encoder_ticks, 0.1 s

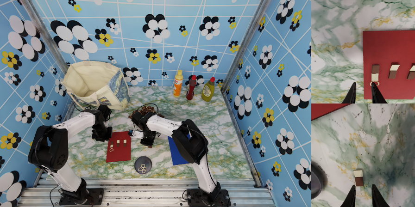R joints 47 121 89 -56 -1 -29, 276 -10 37, 1 3 -100, 97 -24 0, 24. L joints -13 99 63 -55 0 -18, 285 240 56, -1 0 -100, 9 -100 -1, 24. Camera -120 -60 886, 63 1 -77, 1 -100 -1
2583,3423,3062,1407,2041,1716,24,1896,3169,2767,1423,2047,1845,24

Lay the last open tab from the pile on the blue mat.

2592,3428,3068,1383,2047,1720,23,1896,3169,2767,1423,2047,1845,24
